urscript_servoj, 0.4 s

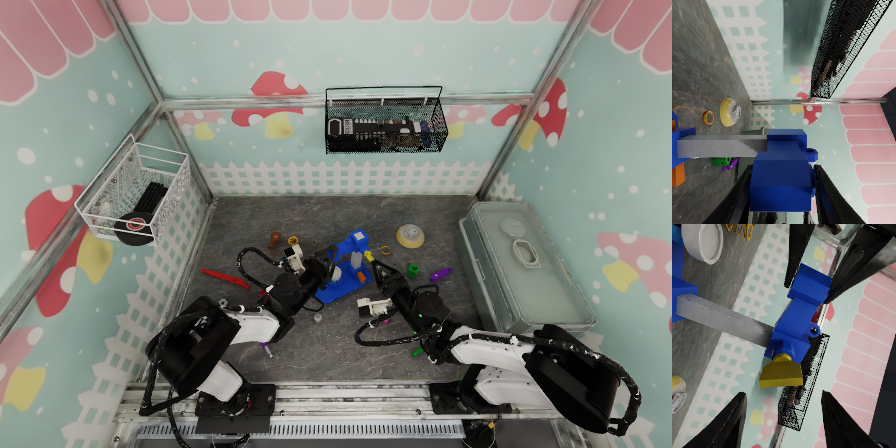R joints 46 73 16 56 17 -112, 283 -74 198, 86 50 0, -20 35 92, 57. L joints -38 88 24 66 0 -89, 329 51 196, 80 -60 4, -4 2 100, 42. Camera -115 47 883, 63 -1 -78, -1 -100 0
servoj([0.8094, 1.2711, 0.2765, 0.9842, 0.2927, -1.9599]) # right
rq_move(98) # right
servoj([-0.6680, 1.5423, 0.4186, 1.1548, -0.0077, -1.5548]) # left
rq_move(139) # left

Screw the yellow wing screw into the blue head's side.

servoj([0.8338, 1.3561, 0.2613, 1.1171, 0.3468, -2.0589]) # right
rq_move(95) # right
rq_move(181) # left
